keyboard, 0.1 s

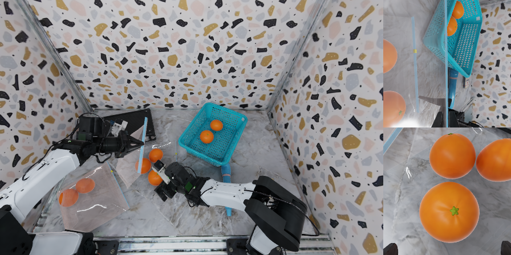R -107 715 300, -62 66 43, 57 0 82, 94. L -193 574 389, 79 49 38, 51 -86 4, 3. Camera 792, 2 77 64, 100 -2 0

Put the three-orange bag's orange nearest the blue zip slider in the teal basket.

R> a3 f5 w2 L> x3
